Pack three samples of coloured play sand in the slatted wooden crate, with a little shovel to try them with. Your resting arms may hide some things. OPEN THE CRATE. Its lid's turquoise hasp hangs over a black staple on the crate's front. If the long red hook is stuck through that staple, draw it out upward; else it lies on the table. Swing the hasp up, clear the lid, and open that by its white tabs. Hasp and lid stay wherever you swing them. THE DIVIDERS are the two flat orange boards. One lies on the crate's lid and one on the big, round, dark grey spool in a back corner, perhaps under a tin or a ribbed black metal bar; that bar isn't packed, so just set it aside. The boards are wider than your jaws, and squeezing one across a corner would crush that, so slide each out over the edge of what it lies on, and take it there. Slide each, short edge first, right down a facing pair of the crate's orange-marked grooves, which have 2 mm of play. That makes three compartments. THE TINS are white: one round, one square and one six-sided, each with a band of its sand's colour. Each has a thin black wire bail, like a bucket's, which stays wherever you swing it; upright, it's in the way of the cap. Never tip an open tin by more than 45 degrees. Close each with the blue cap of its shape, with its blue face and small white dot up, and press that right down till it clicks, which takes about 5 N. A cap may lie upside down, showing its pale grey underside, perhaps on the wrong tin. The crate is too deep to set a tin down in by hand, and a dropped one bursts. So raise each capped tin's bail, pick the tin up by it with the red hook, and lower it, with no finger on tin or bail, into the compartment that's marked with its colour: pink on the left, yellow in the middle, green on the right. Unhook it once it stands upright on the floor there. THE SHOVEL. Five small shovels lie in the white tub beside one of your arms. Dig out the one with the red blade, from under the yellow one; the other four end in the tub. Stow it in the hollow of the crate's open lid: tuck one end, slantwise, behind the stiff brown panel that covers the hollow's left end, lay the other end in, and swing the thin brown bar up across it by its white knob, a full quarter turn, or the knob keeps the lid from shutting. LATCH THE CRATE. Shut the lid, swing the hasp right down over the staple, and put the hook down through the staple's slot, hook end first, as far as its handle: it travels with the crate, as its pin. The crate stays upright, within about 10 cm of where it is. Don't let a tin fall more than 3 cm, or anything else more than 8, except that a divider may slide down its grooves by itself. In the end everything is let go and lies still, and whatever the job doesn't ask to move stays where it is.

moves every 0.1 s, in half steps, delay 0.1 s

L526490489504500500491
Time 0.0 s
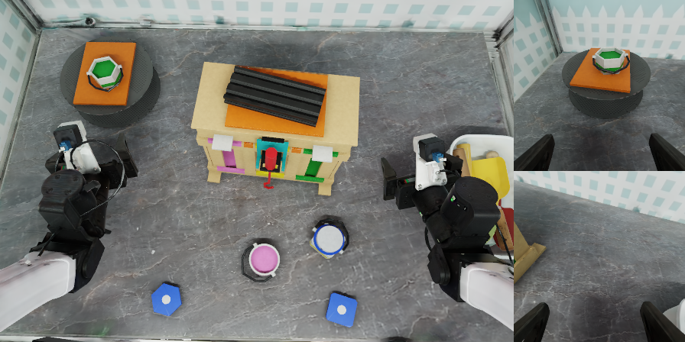C570 R573663316491541591597484517089 L422657322484532593599503516089

L551482476508500500491
L563476469510498500495
L563464467514498499491
L557458471516496497491
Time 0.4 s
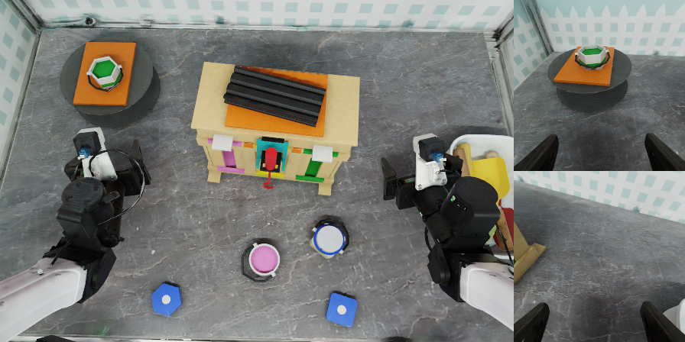C570 R573663316491541591597484517089 L433656318488530595599504511077

L559462469516496497495
L563464467516498497490
L563464467516498495490
L563460469518498495495
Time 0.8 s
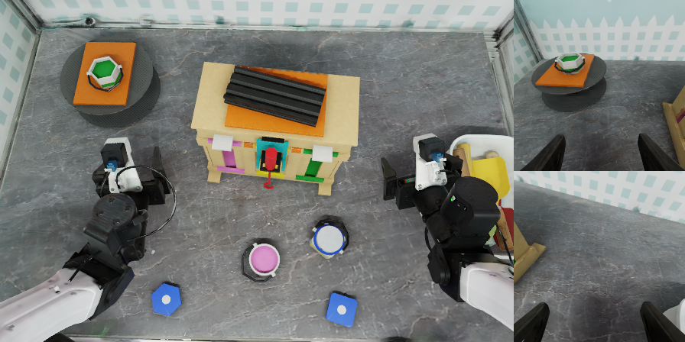C570 R573663316491541591597484517089 L446653313493526596600505506063

L535462480516494493500
L537460482516494493491
L547458482516496491491
L567452477518500491495
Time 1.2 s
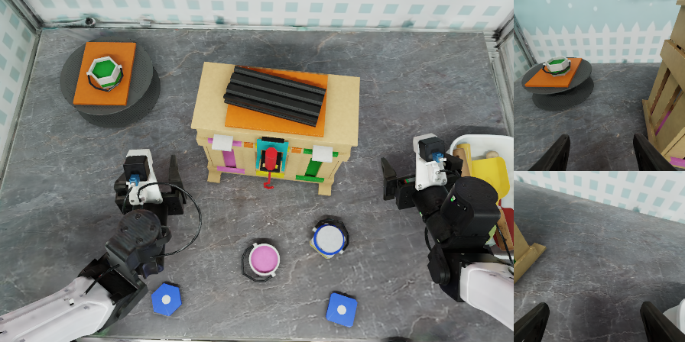C570 R573663316491541591597484517089 L454651308495522597600506504054

L552456488516500491500
L548458490516498491490
L555462486514498491490
L573460479516502491495
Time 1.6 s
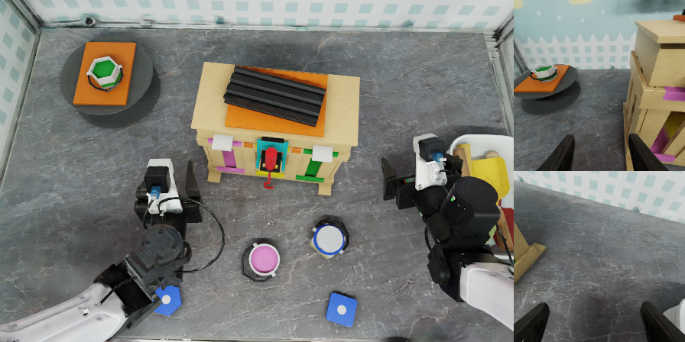C570 R573663316491541591597484517089 L467647304500516599600504499045

L555462486514502491500
L549462486514500491491
L555462484514500493491
L577460477514504493495
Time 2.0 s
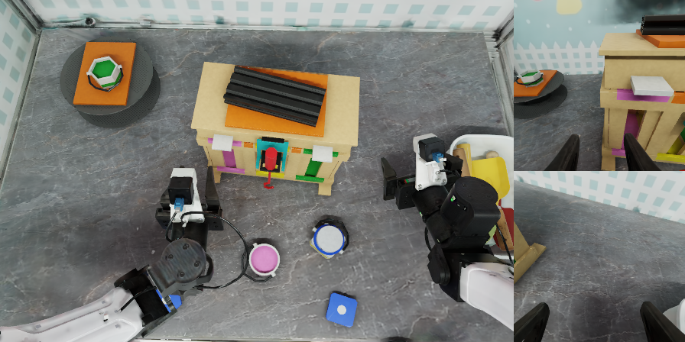C570 R573663316491541591597484517089 L475644302504512599600502496037

L557466483512502495500
L553466484512500495500
L557466481512500495500
L571464475512504495500
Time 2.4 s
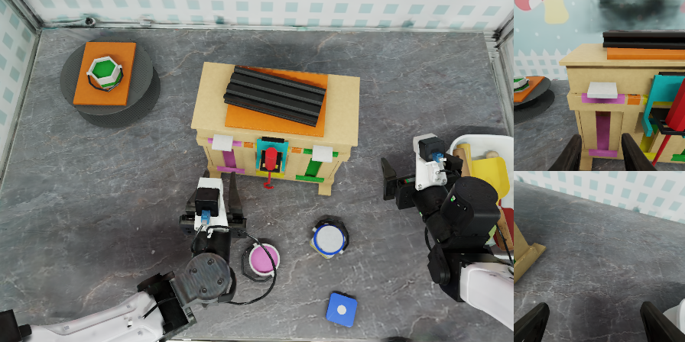C570 R573663316491541591597484517089 L486642298508508599600502492036

L555468482510504496500
L543470486508500496500
L538476488508500498500
L539478486508502498500
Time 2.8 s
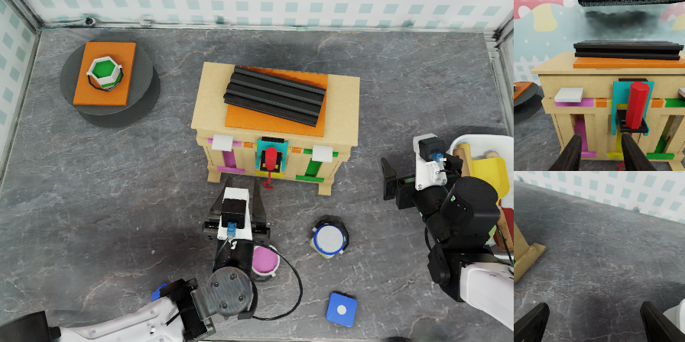C570 R573663316491541591597484517089 L495639295512504599599501488036

L536480488506502498500
L528480491506500498500
L526480493506500496500
L524484493
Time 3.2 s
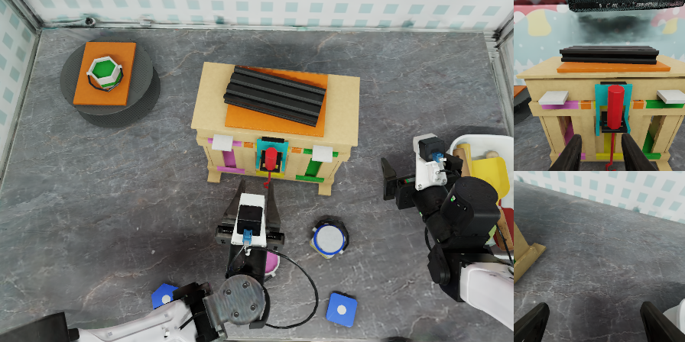C570 R573663316491541591597484517089 L499637294513502599599502487036

L522486493
L524484493504500498500
L522484493
L518488495
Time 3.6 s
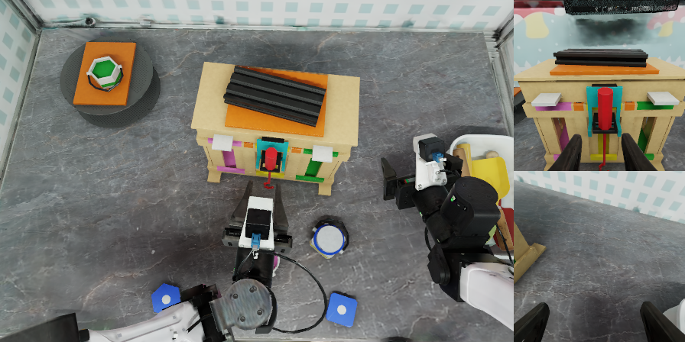C570 R573663316491541591597484517089 L502637293514501599599502486036

L512490495
L508490498
L506490498
L508490498
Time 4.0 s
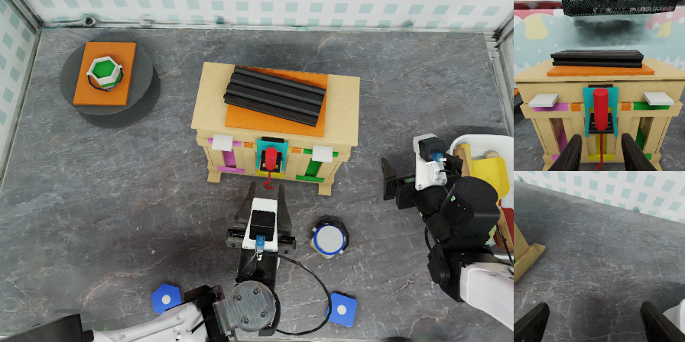C570 R573663316491541591597484517089 L502636292514501599599502486036

L508490498
L506492500
L504496500
hold
hold
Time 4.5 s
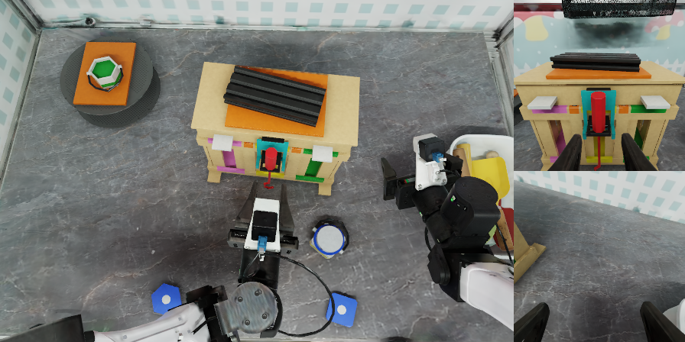C570 R573663316491541591597484517089 L503635292513500599599501487036

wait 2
L503498520500502500500
L504496538
L504496542
L504500544
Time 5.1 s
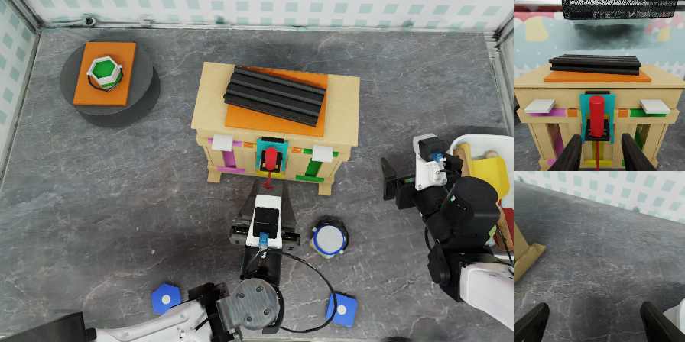C570 R573663316491541591597484517089 L503633296512499599599499488036

L508506536498506504500
L509510532498506504500
L507510524498506504500
L505510522
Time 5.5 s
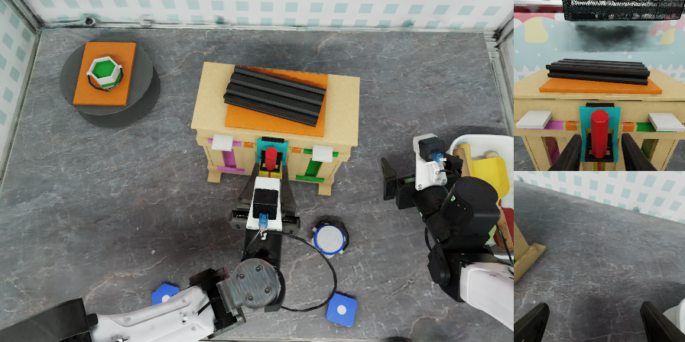C570 R573663316491541591597484517089 L504634300512499599599499488036

L505508522
L505506524498502502500
L503508524
L503508524
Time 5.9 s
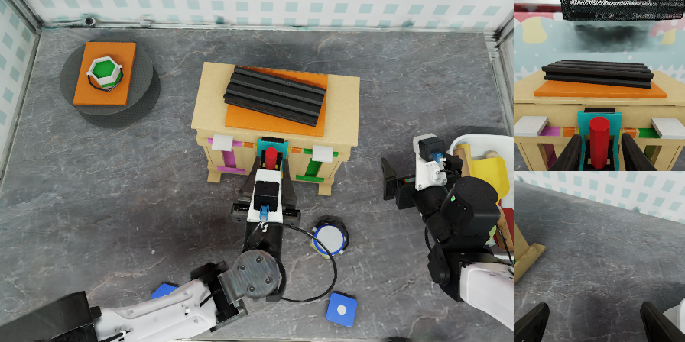C570 R573663316491541591597484517089 L504633303512498599599499488036

L501510518
L503508514
L502508508
L502508508
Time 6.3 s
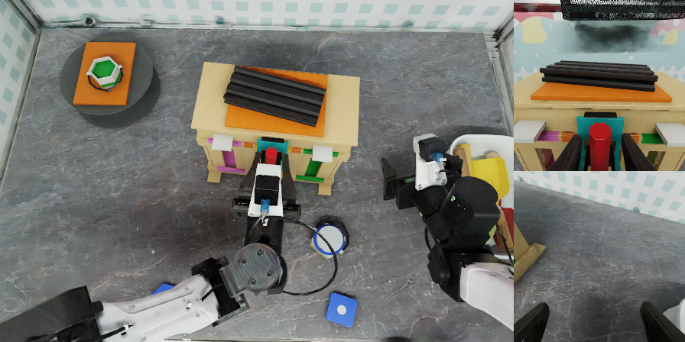C570 R573663316491541591597484517089 L504633304512498599599499488036

L502508508
L502508508
L500508506
L500506504
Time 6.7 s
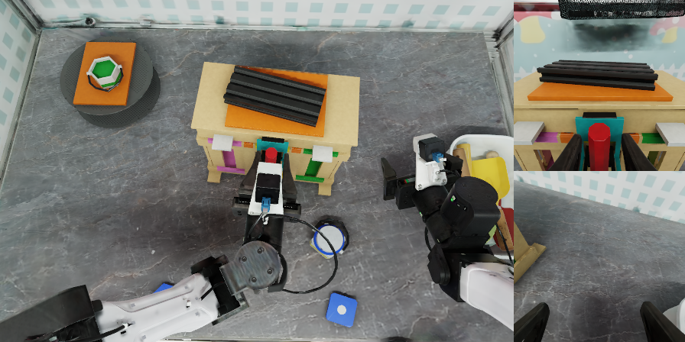C570 R573663316491541591597484517089 L504634305513499599599501487036

L500504502
hold
hold
hold
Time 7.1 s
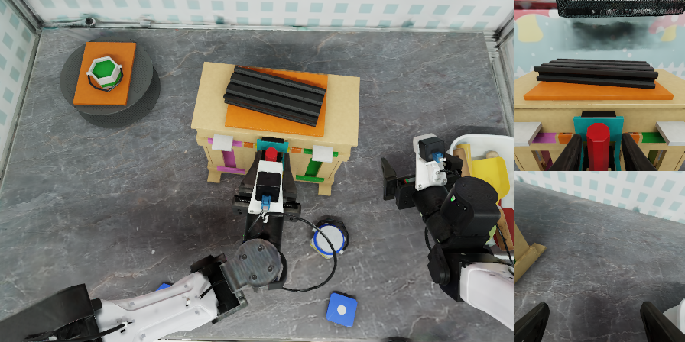C570 R573663316491541591597484517089 L505634305514500599599500486036

L498500500500498500464
L498500500500498500464
L498500500500498500484
L498500500500498500484
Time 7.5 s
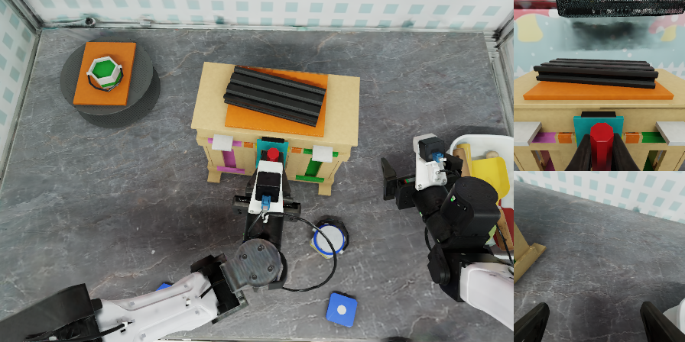C570 R573663316491541591597484517089 L505634305514500599599500486017

L498500500500500500484
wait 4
L500484500498500504490
L500468500496500508490
L500448500496500508490
L498428498
L496412498
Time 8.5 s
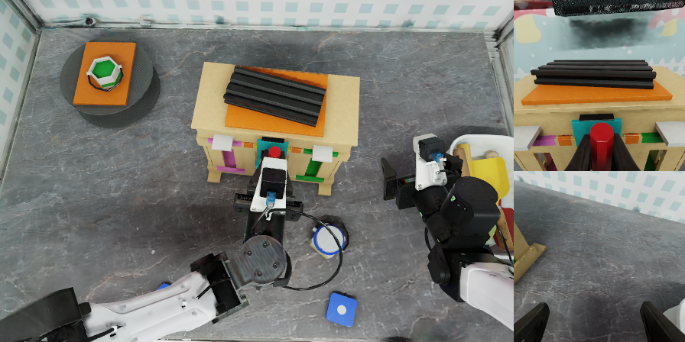C570 R573663316491541591597484517089 L505631305514503599599505486018

L496408498
L496406498504500494490
L496404496504500492490
L494428496504500494490
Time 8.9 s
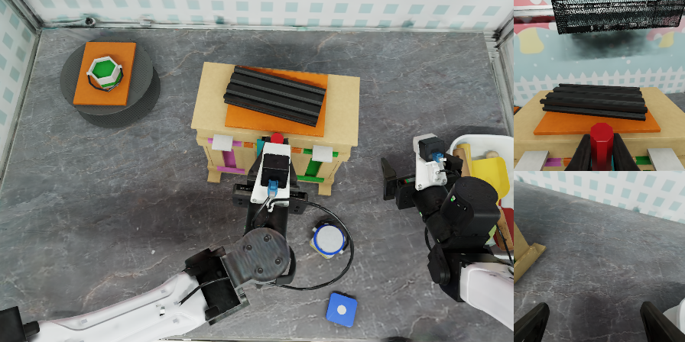C570 R573663316491541591597484517089 L506618306514501599599503486018

L494450496504500496490
L494470496
L494476496
L494474496
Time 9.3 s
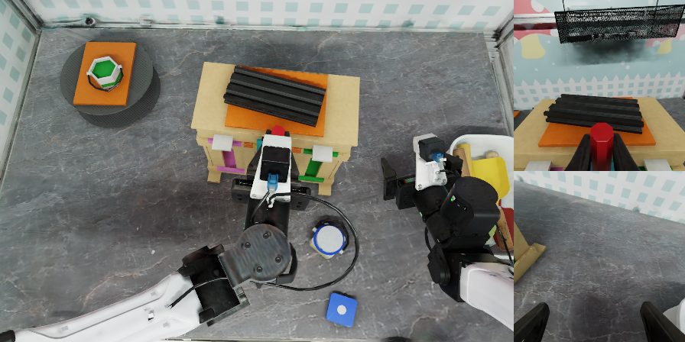C570 R573663316491541591597484517089 L506616305514501599599503486018

L494472496
L494472496504500494490
L496476496
L498484498
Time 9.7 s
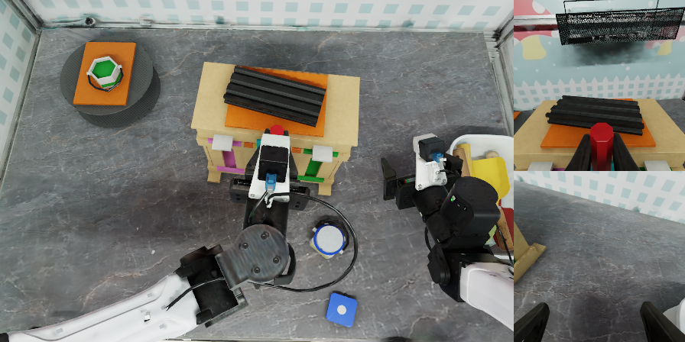C570 R573663316491541591597484517089 L505614305514500599599501486018

L500492500
hold
hold
L502492500500500500490
L502486500
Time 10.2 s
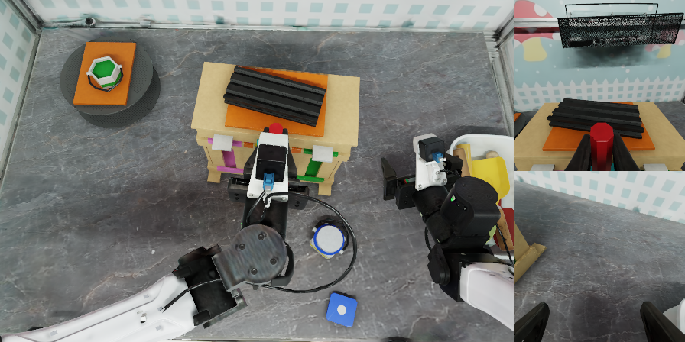C570 R573663316491541591597484517089 L505613305514500599599501486018

L500482500
L500482500
L498484500
L500486500
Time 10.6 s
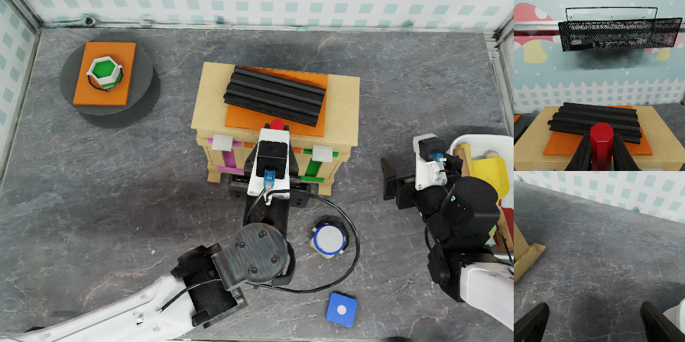C570 R573663316491541591597484517089 L505610305514500599599501486018

L500486500
L500488500
L498484498
L498482498
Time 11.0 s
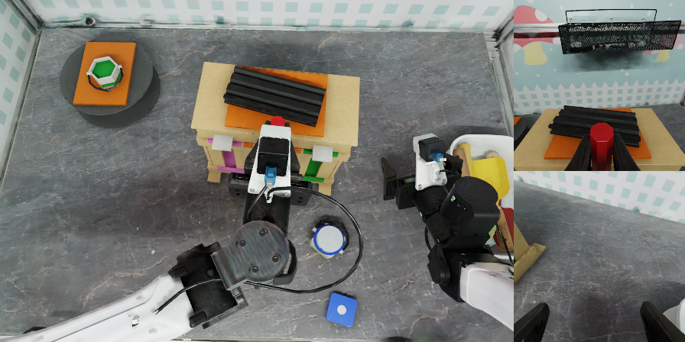C570 R573663316491541591597484517089 L505608305514500599599501486018

L498484498
L500486500
L500486500
L500488500
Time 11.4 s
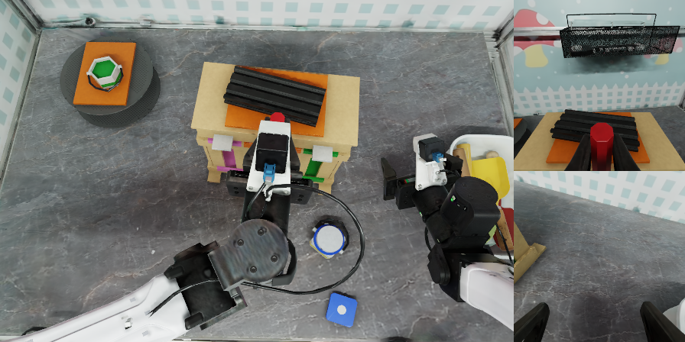C570 R573663316491541591597484517089 L505606305514500599599501486018

L498486498
L498484498
L498486500
L500486500
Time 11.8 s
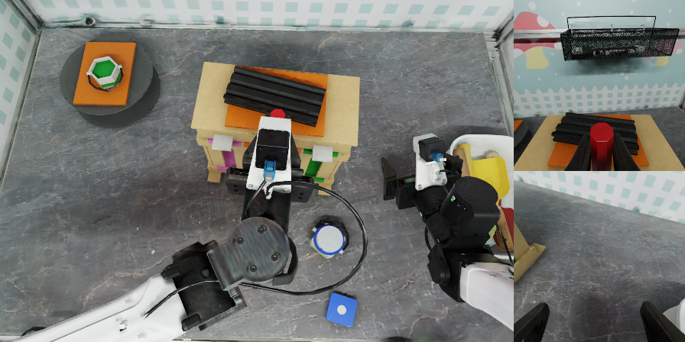C570 R573663316491541591597484517089 L505604305514500599599501486018

L500482500
L500484498
L500484498
L500486498
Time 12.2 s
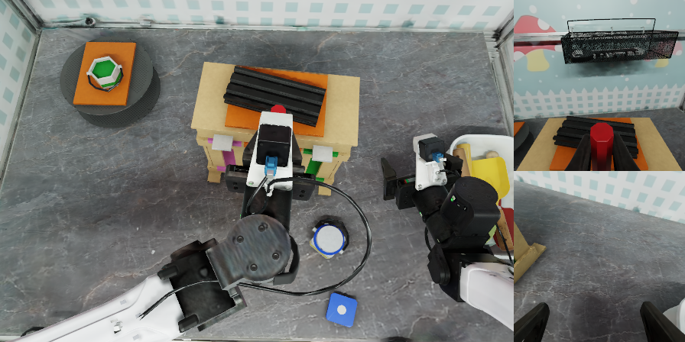C570 R573663316491541591597484517089 L505601305514500599599501486018

L500484498
L500490498
hold
L500504500
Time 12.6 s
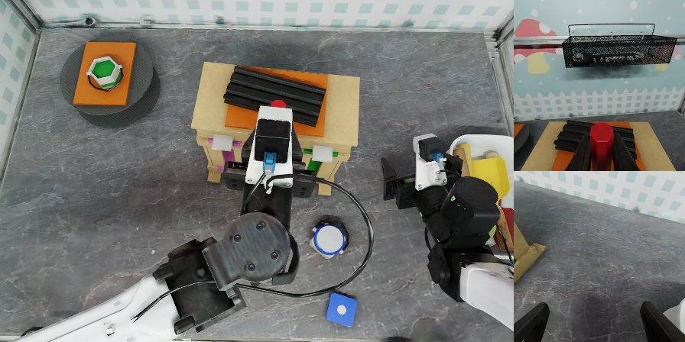C570 R573663316491541591597484517089 L505598305514499599599500486018

L502508500
L502506500
L502504500
hold
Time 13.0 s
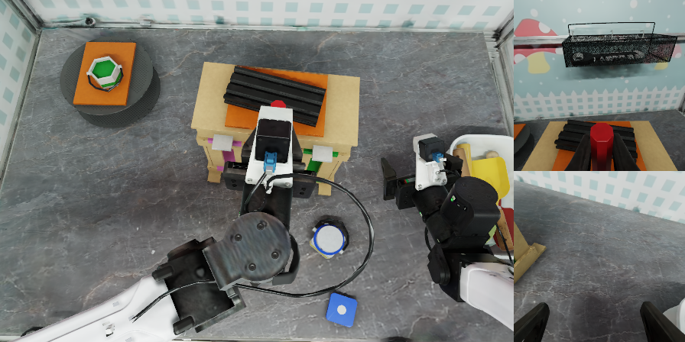C570 R573663316491541591597484517089 L505599305514500599599501486018

hold
hold
hold
hold
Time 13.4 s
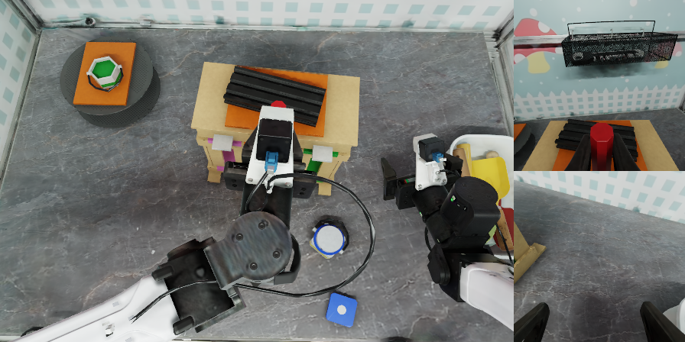C570 R573663316491541591597484517089 L505599305514500599599502486018

L498494494492500504490
L496488490484502511490
L479510475475504513490
L462540460467506514490
L460572450463508516490
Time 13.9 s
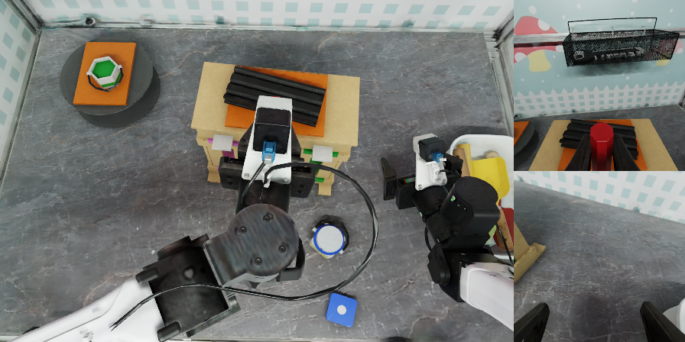C570 R573663316491541591597484517089 L500596302514510599599502486018

L463594444459510516490
L463610442453510518490
L466608447457510520490
L462604446455510518490
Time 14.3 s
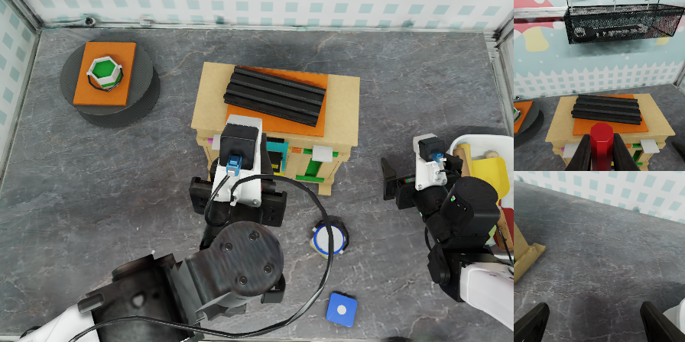C570 R573663316491541591597484517089 L496603295518526595598502481018

L457604442455512518490
L462594448461510516490
L454594450459514518490
L448596452457516518490
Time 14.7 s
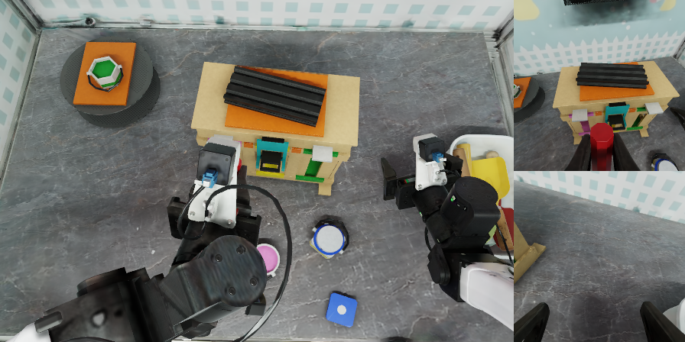C570 R573663316491541591597484517089 L489612287523545586596501474018

L454586462463514518490
L443584471465516520490
L437584477465520522490
L439580481469520521490
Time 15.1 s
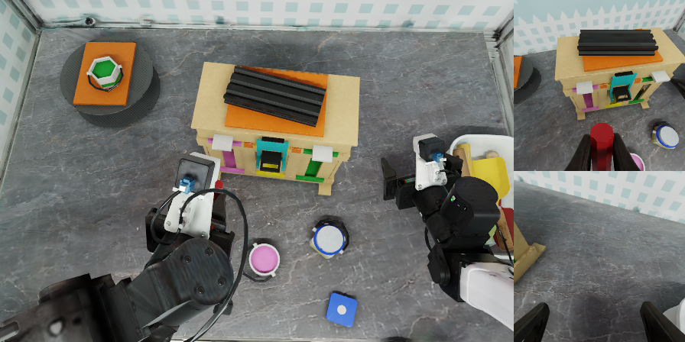C570 R573663316491541591597484517089 L481619284526558578595500469018

L437574485471524523490
L438572491473528525490
L430576495473530527490
L430574495473530527490
